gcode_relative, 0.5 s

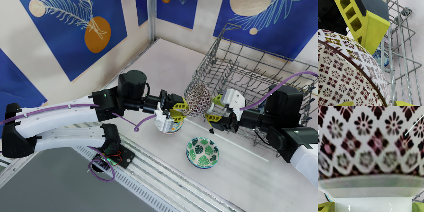R 228 18 251, 1 94 -34, 96 9 28, 48. L 181 85 245, 45 -86 -22, -51 -4 -86, 23. Camera -119 -10 707, 48 31 -82, 54 -84 -1

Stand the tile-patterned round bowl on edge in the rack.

T1 G91 G1 X-1.0 Y0.0 Z1.1 A0.6 B-0.2 C0.5 S2.3
T2 G91 G1 X-22.6 Y43.1 Z8.6 A2.8 B1.3 C2.4 S38.1
